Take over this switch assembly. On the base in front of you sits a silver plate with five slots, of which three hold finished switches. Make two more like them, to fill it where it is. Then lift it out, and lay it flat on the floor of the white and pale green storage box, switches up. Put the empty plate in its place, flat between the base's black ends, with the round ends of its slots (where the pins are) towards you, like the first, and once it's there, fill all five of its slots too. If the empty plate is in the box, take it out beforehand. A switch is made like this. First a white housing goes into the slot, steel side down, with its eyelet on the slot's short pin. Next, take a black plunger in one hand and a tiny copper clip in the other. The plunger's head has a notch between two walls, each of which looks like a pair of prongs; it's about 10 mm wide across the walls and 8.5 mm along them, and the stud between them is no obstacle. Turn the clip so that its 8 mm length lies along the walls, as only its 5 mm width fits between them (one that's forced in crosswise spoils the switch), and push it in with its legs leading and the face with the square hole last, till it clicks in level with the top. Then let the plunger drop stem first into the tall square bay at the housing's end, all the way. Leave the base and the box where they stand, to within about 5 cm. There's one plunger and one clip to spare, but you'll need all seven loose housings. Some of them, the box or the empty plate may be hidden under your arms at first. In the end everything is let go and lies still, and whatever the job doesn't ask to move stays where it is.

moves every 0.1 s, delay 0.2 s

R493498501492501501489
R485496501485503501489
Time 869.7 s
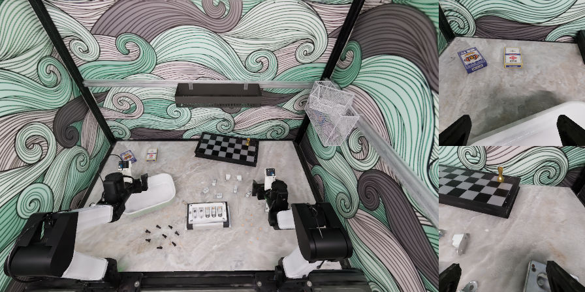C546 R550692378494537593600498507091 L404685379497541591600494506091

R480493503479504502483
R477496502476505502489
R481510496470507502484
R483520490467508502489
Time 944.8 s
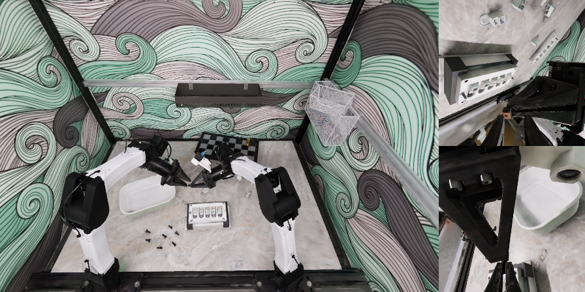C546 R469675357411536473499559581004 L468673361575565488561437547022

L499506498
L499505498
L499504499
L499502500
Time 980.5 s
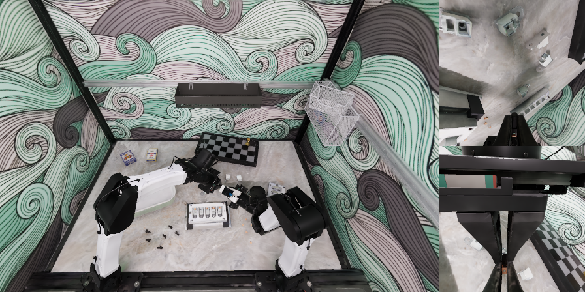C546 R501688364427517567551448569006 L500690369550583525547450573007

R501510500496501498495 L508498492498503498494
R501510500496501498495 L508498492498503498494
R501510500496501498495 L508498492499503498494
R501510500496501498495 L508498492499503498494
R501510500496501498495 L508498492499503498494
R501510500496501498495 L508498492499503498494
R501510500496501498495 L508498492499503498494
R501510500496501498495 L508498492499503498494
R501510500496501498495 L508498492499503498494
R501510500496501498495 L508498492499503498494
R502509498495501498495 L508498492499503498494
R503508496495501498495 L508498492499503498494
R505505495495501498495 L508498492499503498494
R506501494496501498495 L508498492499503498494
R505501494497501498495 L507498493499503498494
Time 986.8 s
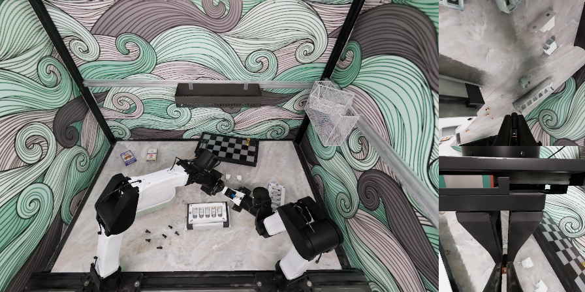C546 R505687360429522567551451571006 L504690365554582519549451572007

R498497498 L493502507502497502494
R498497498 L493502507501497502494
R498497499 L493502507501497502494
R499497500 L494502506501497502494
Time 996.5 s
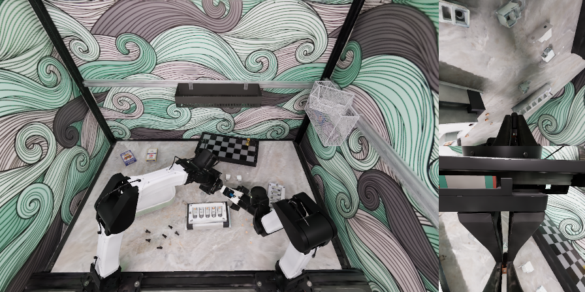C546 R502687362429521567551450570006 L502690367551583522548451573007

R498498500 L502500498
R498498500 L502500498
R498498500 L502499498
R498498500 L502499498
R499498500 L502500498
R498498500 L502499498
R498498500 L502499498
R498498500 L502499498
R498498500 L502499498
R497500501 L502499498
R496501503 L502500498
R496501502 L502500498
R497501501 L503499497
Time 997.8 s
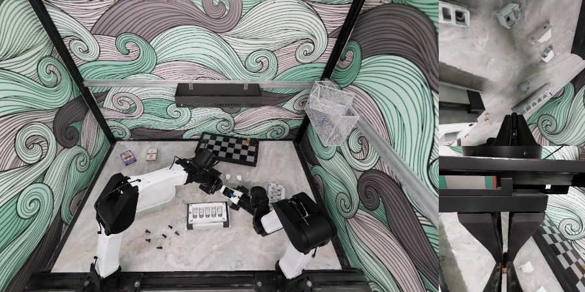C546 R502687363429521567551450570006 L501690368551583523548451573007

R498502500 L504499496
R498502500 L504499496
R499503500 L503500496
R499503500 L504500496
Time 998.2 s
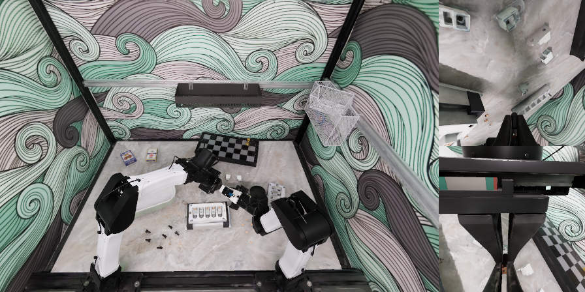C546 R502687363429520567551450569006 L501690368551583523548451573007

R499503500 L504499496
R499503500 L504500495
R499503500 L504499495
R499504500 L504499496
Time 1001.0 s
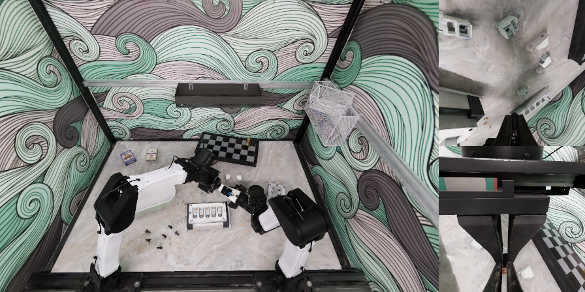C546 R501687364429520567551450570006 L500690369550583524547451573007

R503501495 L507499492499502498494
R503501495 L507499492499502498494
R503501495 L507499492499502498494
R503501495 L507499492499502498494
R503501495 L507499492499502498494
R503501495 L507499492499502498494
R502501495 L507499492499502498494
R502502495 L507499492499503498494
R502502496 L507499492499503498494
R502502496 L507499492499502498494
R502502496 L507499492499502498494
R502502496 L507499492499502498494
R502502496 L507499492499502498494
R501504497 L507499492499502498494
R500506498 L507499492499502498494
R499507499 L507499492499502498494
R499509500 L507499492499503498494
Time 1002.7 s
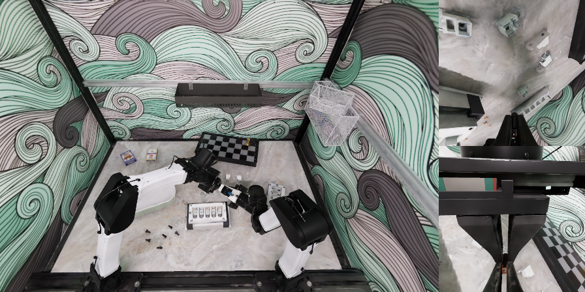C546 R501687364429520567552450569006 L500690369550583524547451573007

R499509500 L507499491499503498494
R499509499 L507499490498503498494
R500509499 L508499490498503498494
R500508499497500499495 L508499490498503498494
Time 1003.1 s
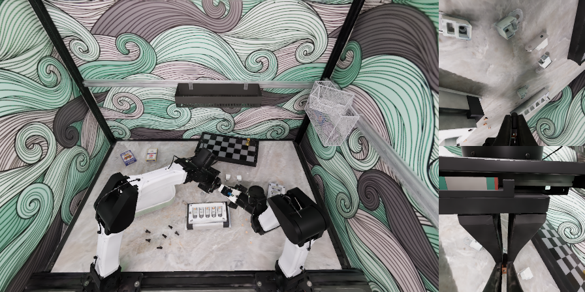C546 R500687364429518568552449569006 L500690370549583525547451573007

R500508499497500499495 L508499490498503498494
R500508499497500499495 L508499490498503498494
R500508499497500499495 L508499490498503498494
R500508499497500499495 L508498490498503498494
R500508499497500499495 L508499490498503498494
R500508499497500499495 L508499490498503498494
R500508499497500499495 L508499490498503498494
R500508499497500499495 L508499490498503498494
R500509499497500499495 L508499490498503498494
R502508495496500498495 L508499490498503498494
R504507491495499498495 L508499490498503498494
R506504488495499498495 L508499490498503498494
R508502486495499498495 L508499490498503498494
R509497485498499499495 L507499491499503498494
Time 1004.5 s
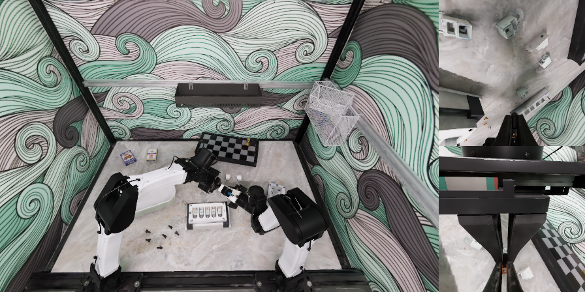C546 R501687364429520567552449569006 L500690369550583524547451573007

R510493486500499500495 L505499494
R507493489 L502499497
R504494492
R502495494 L497501502
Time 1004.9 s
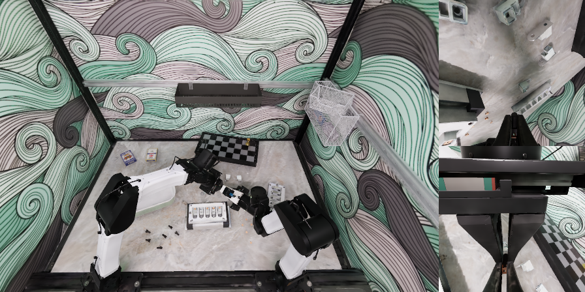C546 R503687361430522568552451570006 L503690367553582521548450572007

R501495494502498501495 L496501502
R501495494502498501495 L497501502
R501495494502498501495 L496501502
R500495496502498501495 L495501504501498502494
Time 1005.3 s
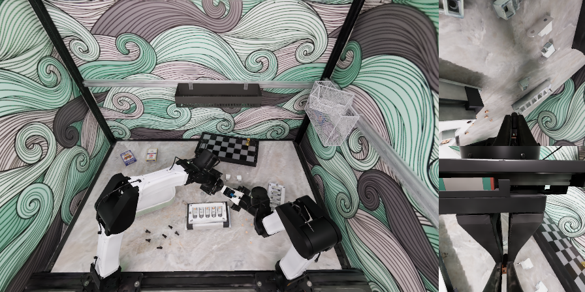C546 R504687361430523568552451570006 L504690366554582520549450572007

R499495497502498501495 L494501505501497502494
R498495498502498501495 L494501505501497502494
R498495498502498500495 L494501505501497502494
R498496499 L494502505501497502494
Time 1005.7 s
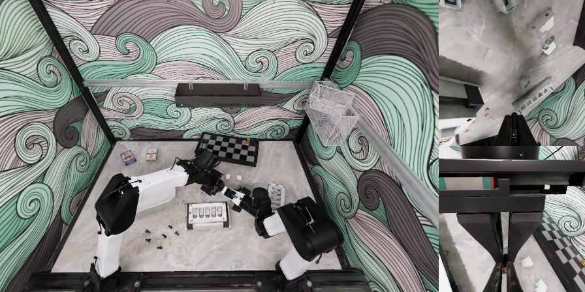C546 R504687360430522568552451570006 L504690366554582520549450572007

R498497499 L494503505501498502494
R498499499 L494504505501498503494
L495504505501498503494
L495504505500498502494
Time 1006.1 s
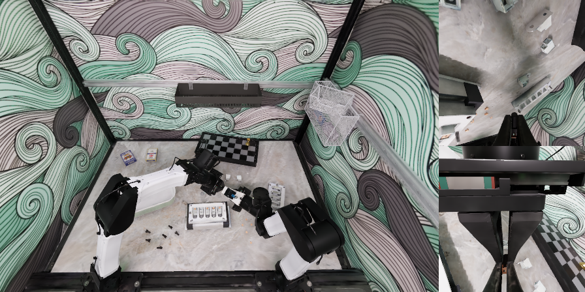C546 R504686360430521568552450570006 L504689366555581520549450571007

L495504505500498502494
L496504504
L496504504
L496503504
L496503504
L497503504
L498503503
L498503503
L499502503
L499503502
L499502502
L499502502
L499502502
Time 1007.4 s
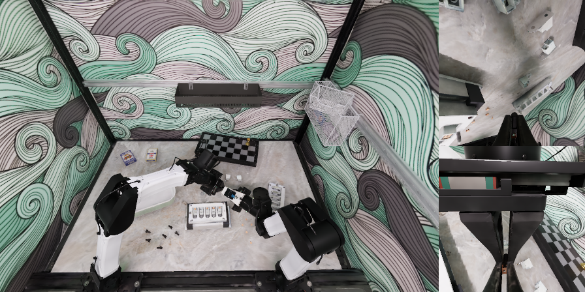C546 R504686360429522567551450570006 L504689365554582520549450572007

L499502502
L499502502
L500502502
L500502502
L500502502
L500502502
R501498499 L500502502
R503497497 L500502502
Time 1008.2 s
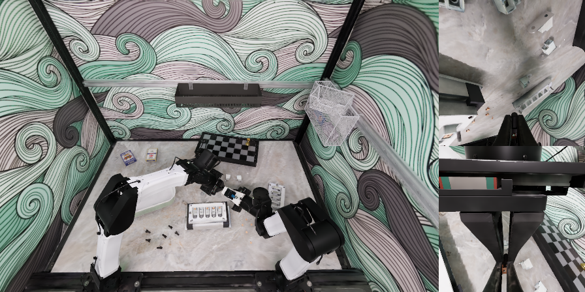C546 R504686360429522567551450570006 L504689365553582520549451572007

R503497497 L500502501
R503497497 L500502502
R502497497 L500502502
R502497497 L499502502
R502497498 L499502502
R502497498 L499502502
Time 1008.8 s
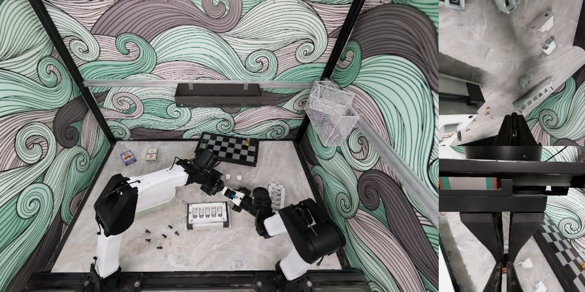C546 R504686360429522567551450570006 L504689365553582520549451572007

R502497498 L499502502
R502497498 L499502503
R501497499 L499502503
R501497499 L499502503
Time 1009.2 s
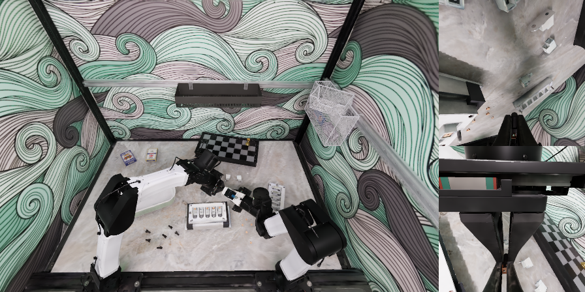C546 R504686359429522567551451570006 L504689365553582520550451572007

R501497499 L498502503
R501498499 L498503503
R501498499 L498502504
R501498499 L498502504
R500498500 L498503504
R500498500 L497502504
R500498500 L497503505
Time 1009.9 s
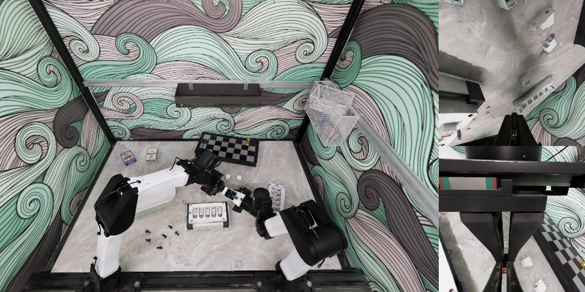C546 R505686359429522567551451570006 L505689364554582519550451571007

R500498500 L497503505
R500498500 L497503505
R500498500 L497503505
R499498500 L497503505
L497503504
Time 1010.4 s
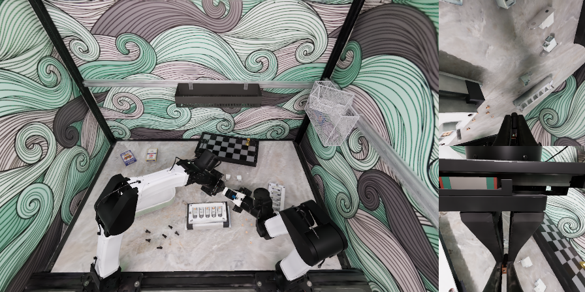C546 R505685359429522567551450570006 L505688364554582519550450571007

L497503505
L497504504
L497503505
L497503504
L496504504
L497504504
L496504504
L497504504
L497504504
L497504504
L496504504
L496504504
L496504504
L496504504
L497504504
L496504504
L496504504
L496504504
L496504504
L496504504
L497504504
L496504505
L496504504
L496504504
R501499499 L497504504
R501498498 L496504504
R501499497 L496504504
R500499497 L496504505
R500500497 L496504505
R500501498 L496504505
R500501498 L496504505
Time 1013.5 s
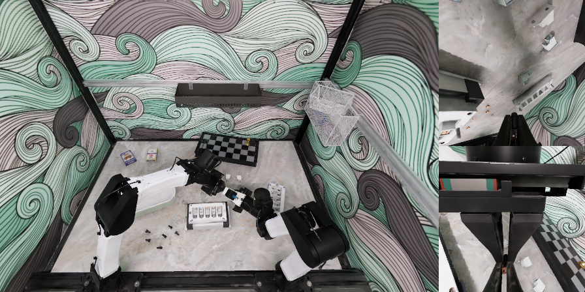C546 R505685359429522567551450570006 L505688364554582519550451571007

R500500498 L495504506
R500501498 L495504506
R500501498 L495504506
R500500498 L496504506
R500501498 L496504506
R500501498 L495504506
R500501498 L495504506
R500501498 L495505506
R500501498 L496504506
R500501498 L495504506
R502501495499499500495 L495504506
R504501491 L495505506
R506513484491499498495 L495504506501498501494
R508526479485498496495 L494505508502497502494
R515526474478498492495 L491505511502496502494
R521525468472497489495 L489505514503495503494
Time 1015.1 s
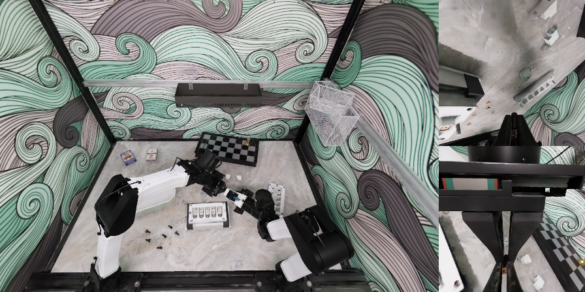C546 R507685356430523568552451570006 L507688362556581516551451571007

R537533476467505482495 L494501502
R549549486462511477495 L502497489497503499494
R546564492461514478495 L505496484496504498494
R538568491465514481495 L505496484496504498494
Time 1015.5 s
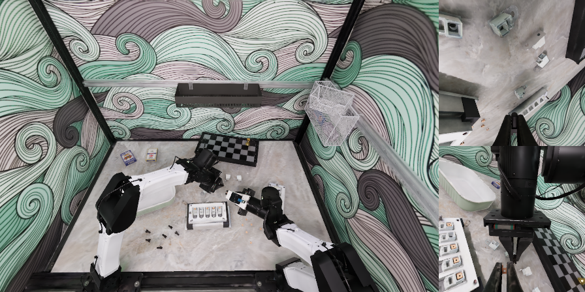C546 R508672348422527557540451578006 L502690370550582526547449572007

R540565491466514480495 L503497486496504498494
R548556495468515478495 L501496490497503499494
R555548501470516475495 L499495495
R556548501470515474495 L499494498
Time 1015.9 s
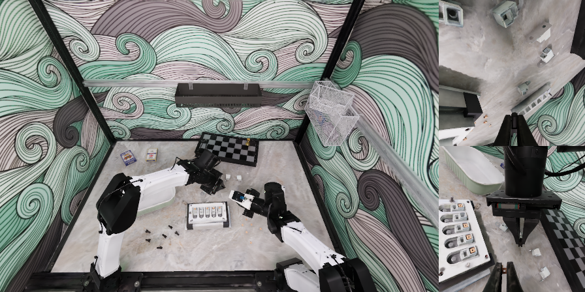C546 R514677348427542553537459583006 L503691367552583521549451572007

R554558497467513473495 L500493500
R546561491469513477495 L500493501
R546563489468512476495 L500495502
R546564488467512475495 L500497502
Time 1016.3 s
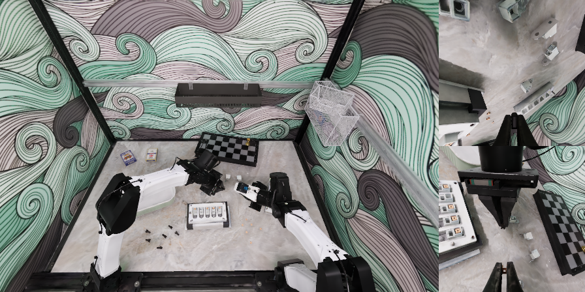C546 R520678352433554551535461585006 L503691366552583520549452573007

R549565492466513473495 L500499502
R544559487469512476495
R545562481468512475495
R546565479466512473495
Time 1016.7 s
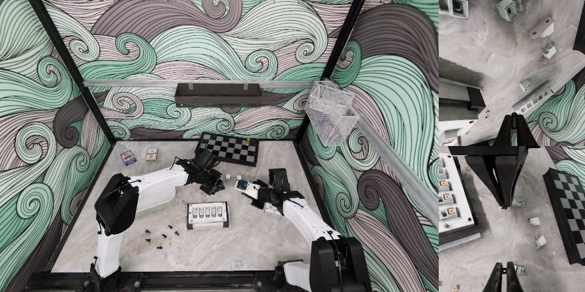C546 R524686354441568544531469590006 L503690366552583521549451572007

R543559480468512475495
R540551477472511479495
R538549474472510478495
R538552475471509477495
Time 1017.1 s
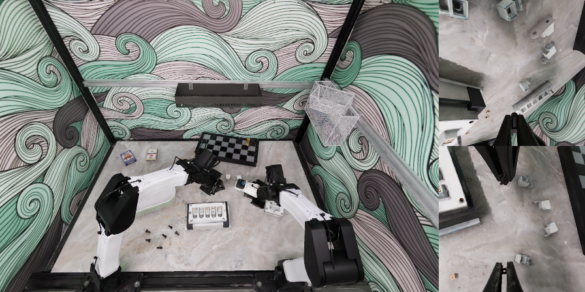C546 R527692355448576538531475592006 L503690366552583521549451572007

R538555475469509475495
R537550472471509477495
R535546470472508478495
R535543469473508478495
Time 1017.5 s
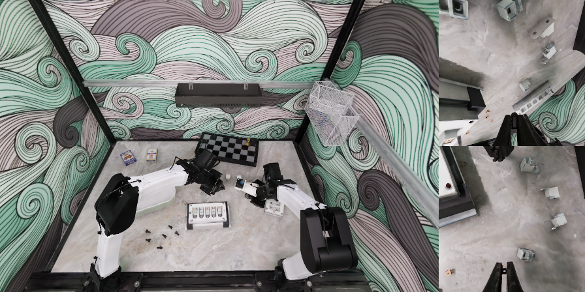C546 R528698357454583532531481593006 L503690366552583521549451572007

R534543469473508478495
R535543468473508479495
R535542468473508479495
R536541468473508479495
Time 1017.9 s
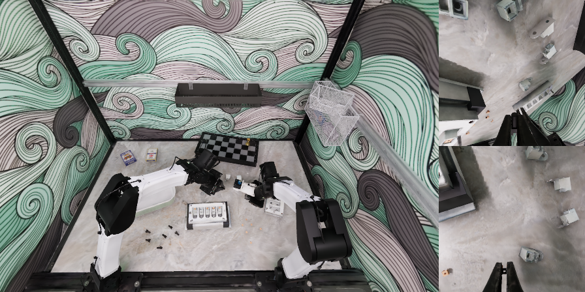C546 R529701357459587528530484594006 L503690366552583521549451572007

R535539467474508479495
R535535466476508480495
R535532465477507481495
R535531466478507482495
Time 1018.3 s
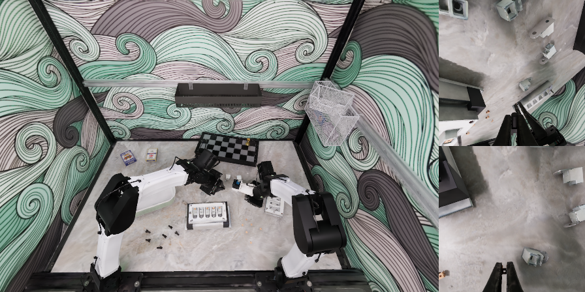C546 R529704358462589524531487594006 L503690366552583521549451572007

R534530466478507482495
R534530466478507483495
R532527467480506484495
R528520470483505486495
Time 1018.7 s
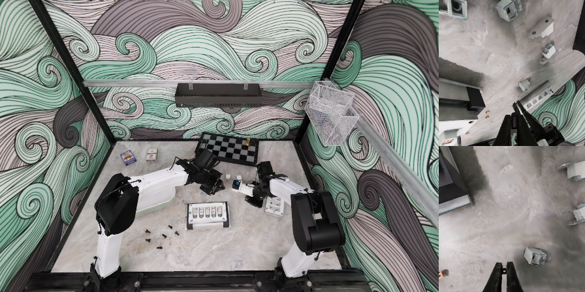C546 R530707357465591521532490594006 L503690366552583521549451572007

R524513475487504488495
R519509478489503490495
R514506482491502492495
R509505485493501495495
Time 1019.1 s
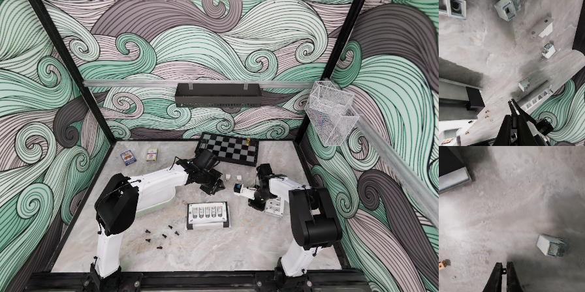C546 R535711353473595514534495594006 L503690366552583521549451572007

R505503490495500497495
R502501494497500499495
R500500497
hold
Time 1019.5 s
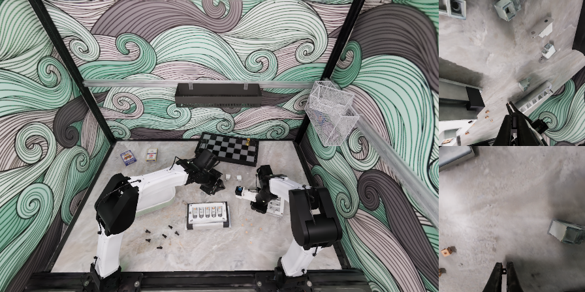C546 R537712349479597509535499594006 L503690366552583521549451572007

R499499501
R499499502
R499499502
R498499502
R498500501
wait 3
R499501501
R499503500
R499504500
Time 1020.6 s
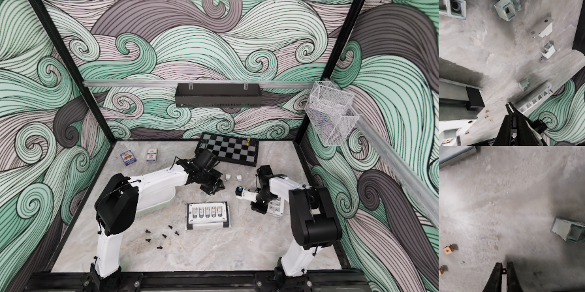C546 R538712350479597509535499594006 L503690366552583521549451572007

R499506499
R499507498
R499507497
R499506496
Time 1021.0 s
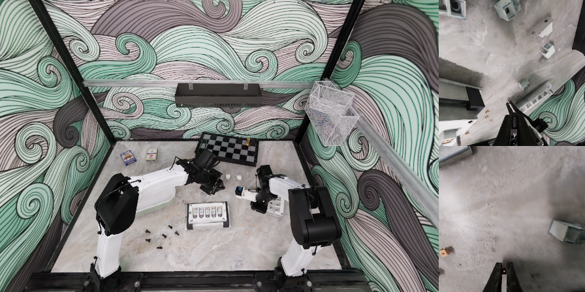C546 R537712351479597510535498594006 L503690366552583521549451572007

R499505495
R499505494
R500505493
R500504494
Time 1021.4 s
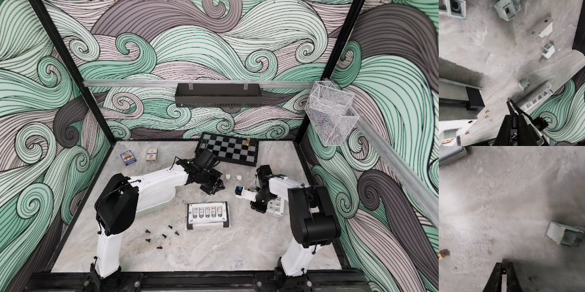C546 R537713351479597510535498594006 L503690366552583521549451572007

R499503496
R499502496
R499502496
R500502496
R500502496
R500502497
R500502497
R500502497
R500502496
R499502497
R500501498
R500500499
R500500499499500500514
R500500499499500500512
R500500499499500500508
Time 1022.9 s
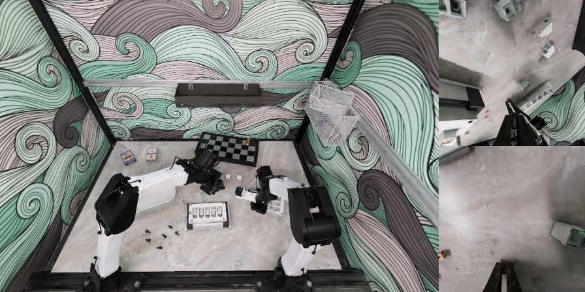C546 R537713350478597510535499594007 L503690366553583521549451572007

R500498502
R500498501
R500498501
R500497502
R499496502
R499496502
R499496502
R500496502
R500496502
R500496502
R500496503
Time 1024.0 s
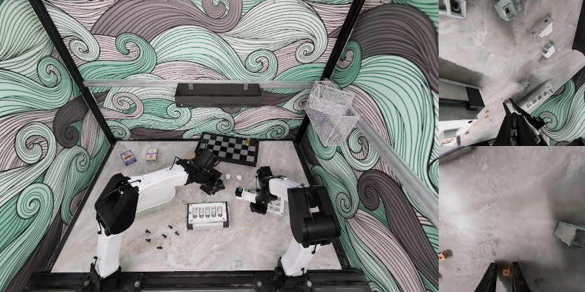C546 R537714350478597509535500594017 L503690366553583521549451572007

R500496505
R500497506
R501498504
R501500502
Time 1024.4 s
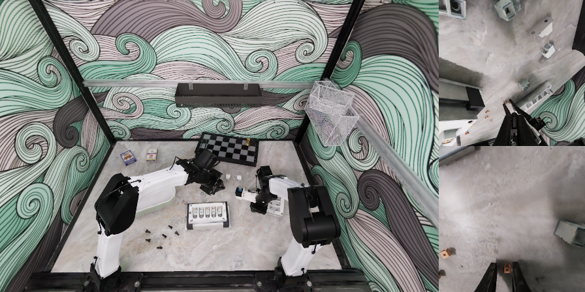C546 R537713350478597508535500594017 L503690366553582521549451572007

hold
hold
R500500502501500499483 L497498505502499500494
R500500502501500499483 L494497511503498500494
R501500502501500499495 L498498505503498500494
